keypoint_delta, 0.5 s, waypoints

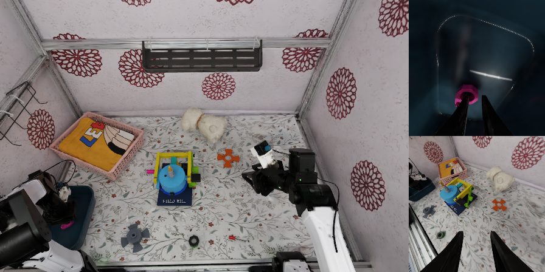R 146 645 395, -59 55 58, 75 11 66, 44. L -505 869 327, 0 100 0, 96 0 29, 21. Camera 900, 0 76 65, 100 0 0

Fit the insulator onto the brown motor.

R500499500497501498504502503 L500505503496500498505500500
